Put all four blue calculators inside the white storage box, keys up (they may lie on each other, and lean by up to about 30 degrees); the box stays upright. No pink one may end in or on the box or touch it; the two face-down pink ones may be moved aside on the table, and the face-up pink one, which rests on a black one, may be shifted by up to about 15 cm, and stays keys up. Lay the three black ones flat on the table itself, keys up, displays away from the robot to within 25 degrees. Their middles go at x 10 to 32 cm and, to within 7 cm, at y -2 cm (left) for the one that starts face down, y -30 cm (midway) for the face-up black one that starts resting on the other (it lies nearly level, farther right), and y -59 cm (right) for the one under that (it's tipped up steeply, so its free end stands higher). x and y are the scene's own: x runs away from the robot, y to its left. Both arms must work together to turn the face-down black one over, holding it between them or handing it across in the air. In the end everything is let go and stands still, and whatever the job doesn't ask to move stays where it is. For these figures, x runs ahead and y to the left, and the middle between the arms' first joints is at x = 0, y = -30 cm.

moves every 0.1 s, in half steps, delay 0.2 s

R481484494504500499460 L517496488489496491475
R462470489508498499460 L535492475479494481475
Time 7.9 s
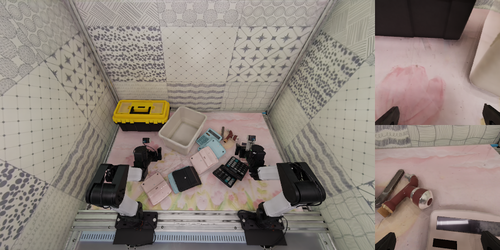C551 R590705377507542590600500493092 L446709373511550586599488495093

R434448474512498498474 L556486448462486469487
R419434464516498498495 L570480432451482462500
R403436448515496494500 L572482400434472458500
R395446435513494490500 L568496368418464460500
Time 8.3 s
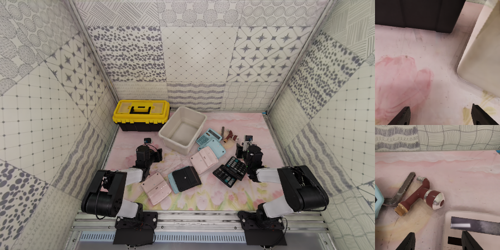C551 R581700375503538592600499497050 L452707369515556582598478497068

R391464419508492485500 L554502338411460467500
R394472413507490479500 L539504321408456476500
R401482406507488473500 L518502310412454487500
R405488403508486469500 L503496308415454495500
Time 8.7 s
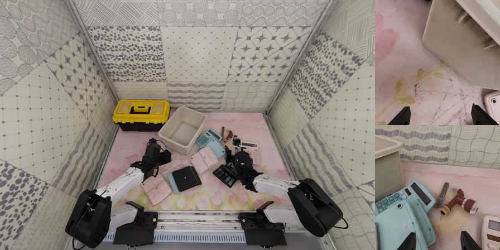C551 R559689365492530595599494510049 L468700353523574564590459514068

R412500396508482457500 L485504306418454507500
R416508394509480448500 L471510306419454517500
R419514389514476440500 L457532324427458528500
R419516389520474435500 L449542343434460537500
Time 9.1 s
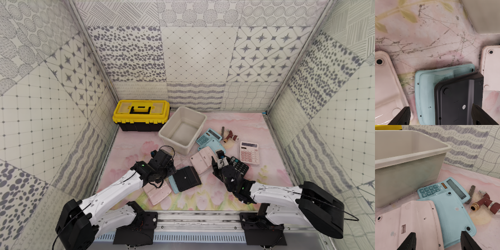C551 R537688347478528593594479528049 L475698327523591535584464540068

R419514388527470430500 L454550381446468535500
R419510386533468427500 L460556406456474534500
R420514393540468420500 L466540440471482524500
R418522400545468413500 L471520459482488516500
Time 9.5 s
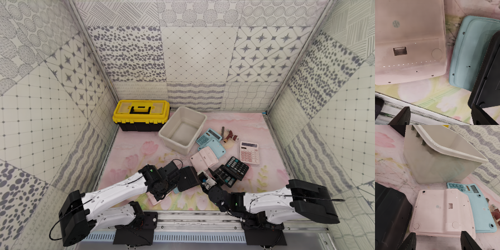C551 R521693326466530589572448545049 L474704307509599510580487558068

R423536423545474415500 L477504475489492511500
R430544441544480420500 L477502479491496511500
R441544467540486432500 L475502481493498511500
R449540480533490445500 L475502481493498511500
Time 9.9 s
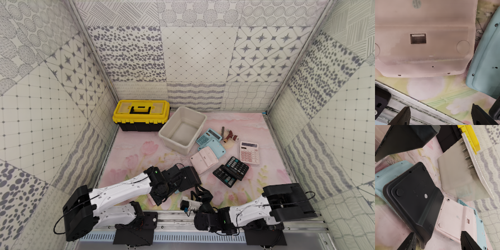C551 R505699309458529586533417544049 L473707303504600503577495563068

R471520492524496467500 L478502483493498511500
R483498496516500484500 L482500486495500509500
R492486497510502497500 L487500494
R494484499506502501500 L494500497
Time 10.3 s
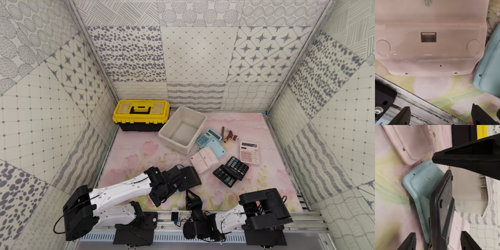C551 R499708305460529587504406534049 L471707301501600501577498564068

R494486497506502503500
R494486497504502503500
R494488497504502503500
R496494499
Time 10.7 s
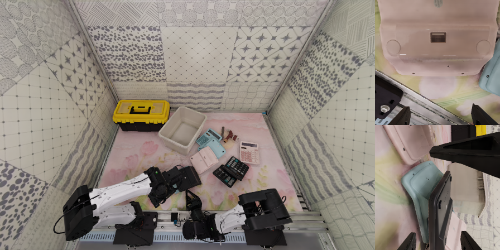C551 R498707305461528588503405531049 L470707300499600500577501564068

hold
hold
hold
hold
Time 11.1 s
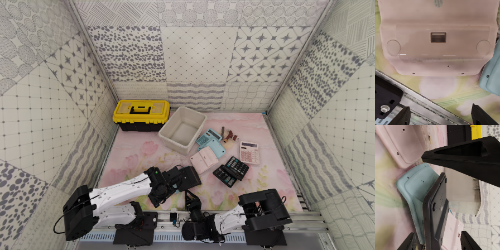C551 R497705305461526588504405530049 L470707300499600500577501564068

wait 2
L498520500
L498538498
L498550498
L505548505
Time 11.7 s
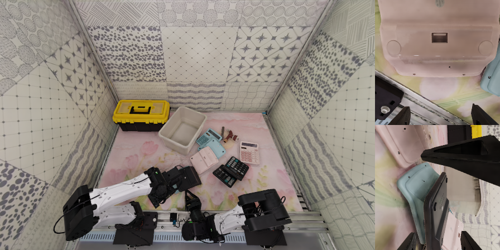C551 R498706305461526588504405530049 L469709299498600499577502564068

R487510512499500504500 L510538513503500494500
R475520521499500506500 L510530517503500494500
R474518530499500506500 L503516526503500494500
R476506531499500506500 L496508531503500496500
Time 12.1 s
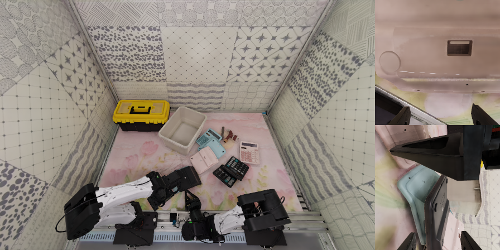C551 R497706305461525588504405529049 L467716298497600498577503564068

R478492533497498506500 L485502538
R476490533497498506500 L475502544
R478494533 L467502553502506498500
R480498531 L461502557502508500500
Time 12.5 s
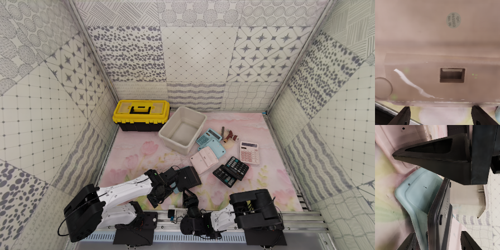C551 R494708310462524589506404529049 L465717303499600499575501566068

R484500518 L457502560502510500500
R487500510 L458500562502512500500
R491500505 L472498550504512499500
R493500505 L490494536506512499500
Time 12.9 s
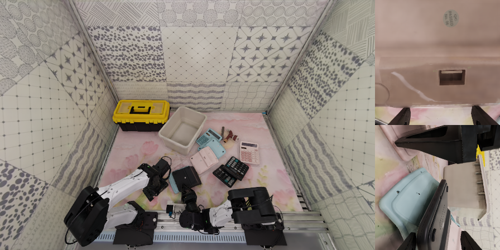C551 R493708313462524589507404529049 L458718310499600498574502568068

R495500505 L503494526508512499500
R497500504 L507494521508508499500
R496500502 L507494521508504499500
L507494521508502499500
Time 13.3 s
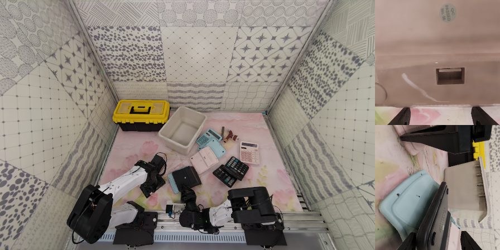C551 R492708314461525589507405530049 L455718313499600497576503565068

L505494522506502499500
L504496516
L501498508
hold
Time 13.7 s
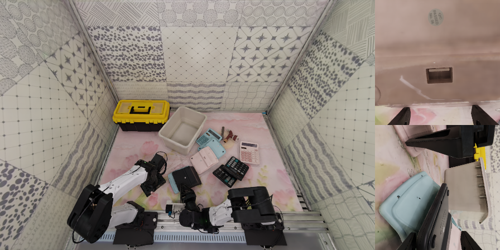C551 R491708314460525588507405530049 L456718315500600499577501564068

hold
hold
R502500502500500500460 L484500520
R502500500500500500460 L471500538
R502502500500500500471 L459500554
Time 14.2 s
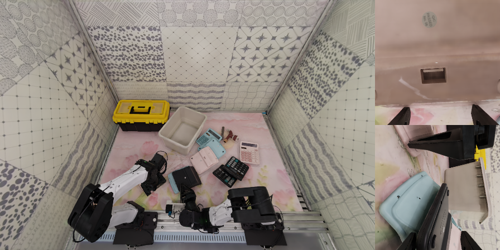C551 R491708314460525588507405530039 L456718315500600499577501563068

R502502500500500500483 L455500556
R502504500500500500483 L455502554500506500500
R502504498500500500483 L455502554500508500500
R497482490 L455504554500508500500
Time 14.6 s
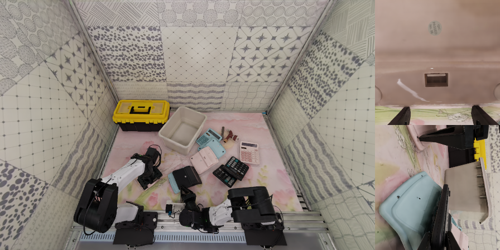C551 R491708314460525588507405530018 L449717324500600500575500566068

R491462481 L455504554500508500500
R493426481498502502490 L456504552500508500500
R495392480495504509490 L458504550500506500500
R519354489480504529490 L463504541500506500500
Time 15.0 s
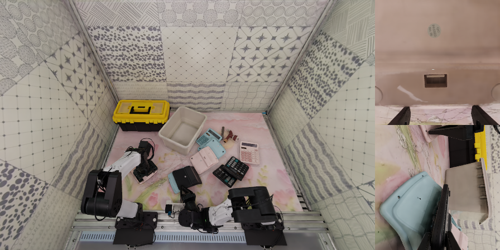C551 R491707313460526588505405531018 L442717333500600500575500566068

R542340497467502543490 L468506534
R557350505451502557490 L477508523
R554368509438500567490 L484508516
R544408516434504565490 L491508507
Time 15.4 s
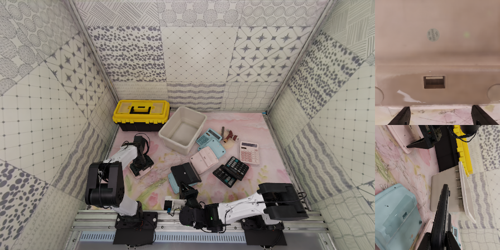C551 R492684312455528585522411540018 L436716340499600501576500564068

R536432513432504563490 L496508501
R527450507431504561490 L505492489
R523456505429506562490 L512476480
R519454506425508562490 L515440478
